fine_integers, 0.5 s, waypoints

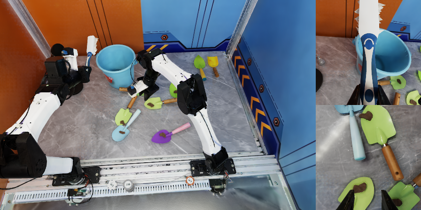R 356 -4 100, -20 33 -92, 80 60 4, 34. L 415 242 248, 84 -29 -46, -18 -95 26, 22. Camera -188 -42 878, 53 -3 -85, -6 -100 0
35580,-428,9956,-12312,-25052,-2950,3433,41510,24177,24807,24364,-408,14187,2178

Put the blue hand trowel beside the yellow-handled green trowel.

32371,1062,9481,-10109,-25234,-2126,3544,41513,24177,24812,24348,-410,14186,0
